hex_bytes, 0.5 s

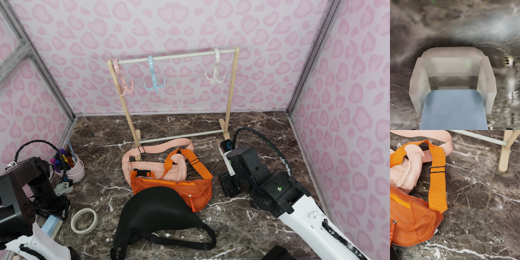R 104 624 348, -21 75 62, 90 -10 42, 67. L -521 834 296, -3 96 -29, 99 -1 -15, 61. Camera 871, -1 76 65, 100 1 0

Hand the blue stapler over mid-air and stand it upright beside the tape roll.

8008008008008008004F779184762E7C58488074F0
